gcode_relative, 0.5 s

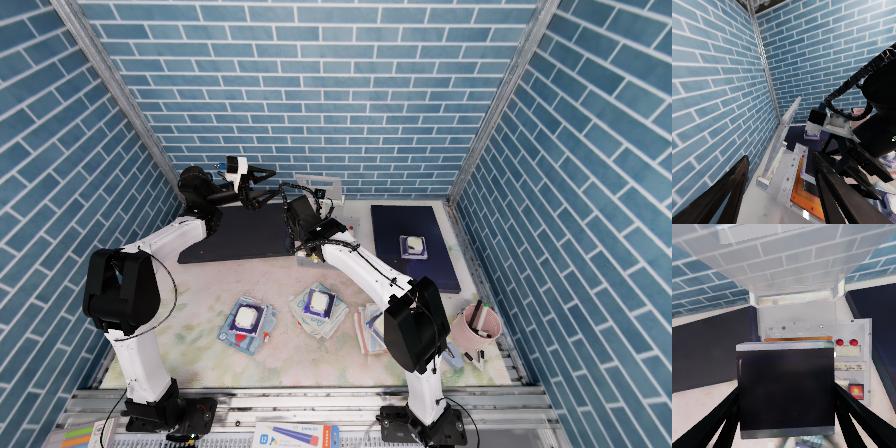R 456 -16 201, 73 7 -68, -4 -99 -15, 87. L 502 95 330, 27 -96 9, -94 -28 -18, 66. Camera -30 -91 800, 64 1 -77, 3 -100 1

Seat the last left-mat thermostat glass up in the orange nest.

T1 G91 G1 X7.5 Y-0.4 Z-12.8 A-2.5 B-0.4 C-0.7 S46.3
T2 G91 G1 X15.5 Y-8.1 Z6.0 A4.2 B-8.4 C-0.9 S66.1
